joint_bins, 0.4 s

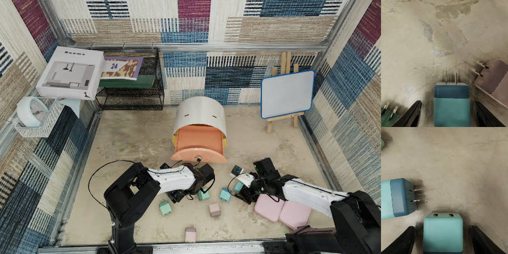R joints 21 76 29 -14 -16 -28, 241 -158 18, 30 43 -85, 81 -59 -1, 73. L joints -51 106 63 -51 -33 -100, 253 130 22, 35 39 -85, 73 -68 -1, 66. Camera -117 74 885, 63 -2 -77, -3 -100 0

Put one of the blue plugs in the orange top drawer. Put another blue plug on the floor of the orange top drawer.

128 128 128 128 129 128 210 128 128 128 128 128 128 191
